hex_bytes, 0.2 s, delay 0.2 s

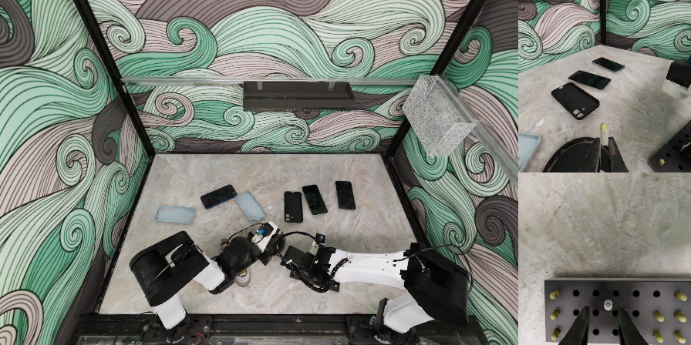R 176 875 310, 10 92 39, 95 3 -30, 27. L 61 792 391, 75 21 63, 64 2 -77, 10. Camera 908, 0 77 64, 100 0 0

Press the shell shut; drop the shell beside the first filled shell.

7FC7F980180B7FA804B41800800800800800800ECB
